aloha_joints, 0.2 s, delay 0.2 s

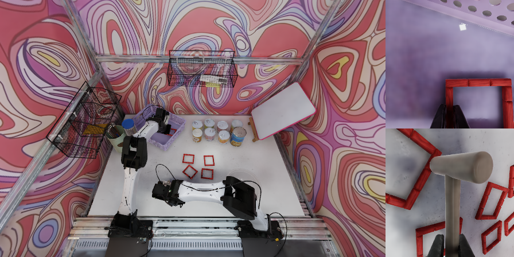R joints 76 121 88 -55 30 4, 178 68 51, 50 -8 -86, 82 -30 50, 12. L joints -10 143 118 -37 2 3, 584 200 25, 47 -10 -88, -22 -98 0, 9. Camera -101 17 896, 63 0 -78, 0 -100 1
[-0.176, 2.492, 2.065, -0.648, 0.031, 0.050, 0.10, 1.335, 2.104, 1.539, -0.961, 0.515, 0.063, 0.13]

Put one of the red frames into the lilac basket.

[-0.177, 2.478, 2.099, -0.696, 0.030, 0.047, 0.24, 1.323, 2.117, 1.546, -0.948, 0.515, 0.051, 0.00]
